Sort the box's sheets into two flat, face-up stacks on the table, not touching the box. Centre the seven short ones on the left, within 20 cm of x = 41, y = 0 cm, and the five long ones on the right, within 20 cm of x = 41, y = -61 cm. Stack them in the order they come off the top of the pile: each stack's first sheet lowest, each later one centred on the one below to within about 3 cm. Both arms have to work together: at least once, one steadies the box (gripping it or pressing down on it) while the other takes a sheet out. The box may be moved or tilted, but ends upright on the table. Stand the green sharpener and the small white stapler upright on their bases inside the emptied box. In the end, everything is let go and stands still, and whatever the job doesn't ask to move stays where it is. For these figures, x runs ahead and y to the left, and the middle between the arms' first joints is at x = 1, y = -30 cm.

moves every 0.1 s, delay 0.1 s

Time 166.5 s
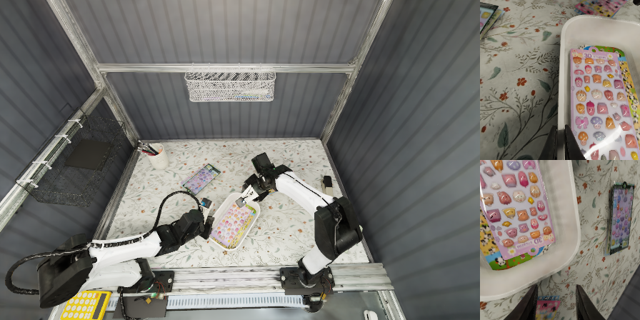C550 R507696353458590513433460562041 L473707336545565561585490449006

R498504465494496484500
R498504466494498482500
R498503471495498484500
R496507467494498483506
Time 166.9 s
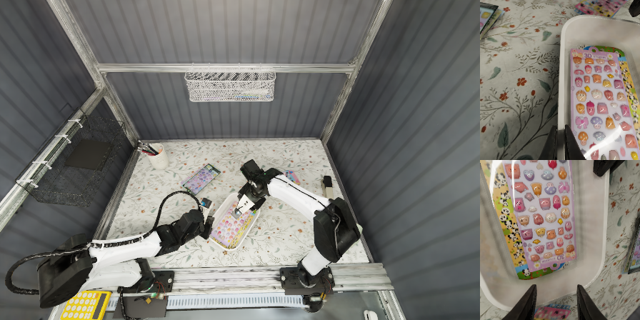C550 R504696344468594508425470558041 L473707336545565561585490449006

R499513465493499480506
R499514470494500481500
R499522474496500483500
R503526482499502486500
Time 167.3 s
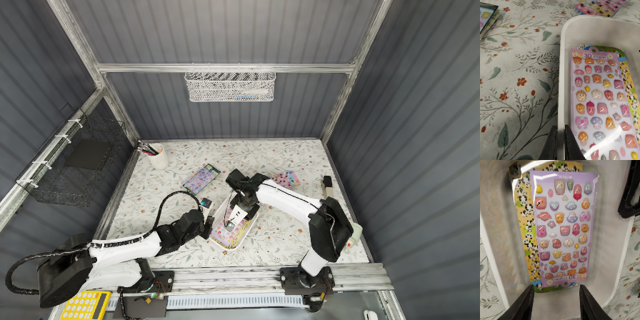C550 R502699335482598504419483556046 L473707336545565561585490449006

R504525486500503489500
R505528490502503491500
R504527496503503494500
R503526499504503496500
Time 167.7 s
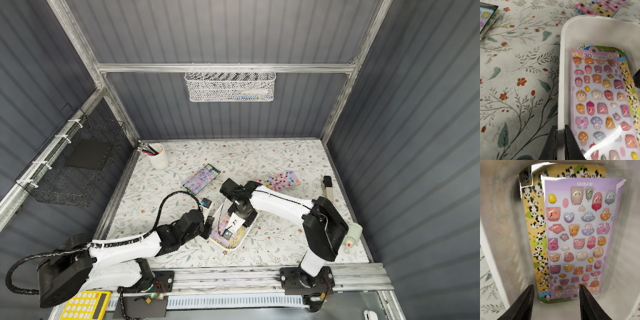C550 R503707332490599506418488556046 L473707336545565561585490449006

R502523500503503497500
R500519500503502497500
R500514500502502497500
R500513499501501497500
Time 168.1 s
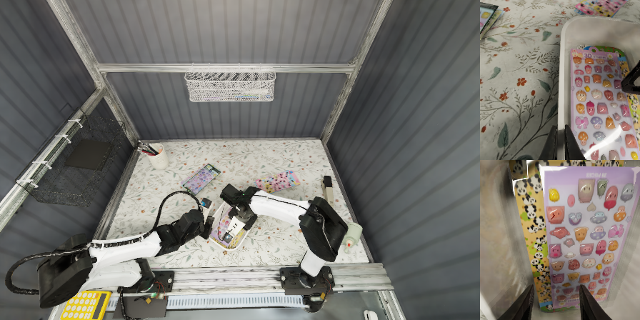C550 R502710332490599510418485556046 L473707336545565561585490449006

R501513498500501497500
R502515497499501497500
R501516497498501496500
R501515497498501496500
